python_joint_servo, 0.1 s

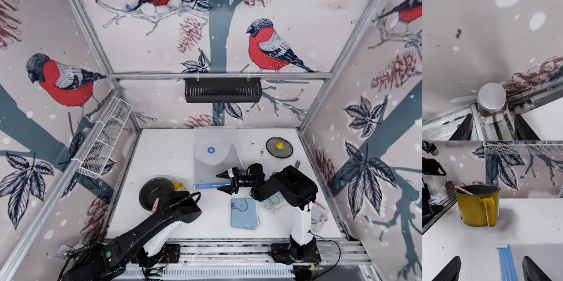R joints 29 119 41 75 -62 -3, 284 23 112, -3 100 -1, 100 3 -2, 62. L joints 126 38 24 -30 48 35, -15 535 156, 31 83 -47, 94 -35 1, 45. Camera -98 64 897, 64 0 -77, -1 -100 0
right.servo_j([0.506, 2.079, 0.712, 1.308, -1.084, -0.044])
right.gripper.move(0.062)
left.servo_j([2.196, 0.656, 0.423, -0.529, 0.831, 0.605])
left.gripper.move(0.045)

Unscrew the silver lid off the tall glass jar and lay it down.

right.servo_j([0.506, 2.073, 0.712, 1.308, -1.083, -0.046])
left.gripper.move(0.048)
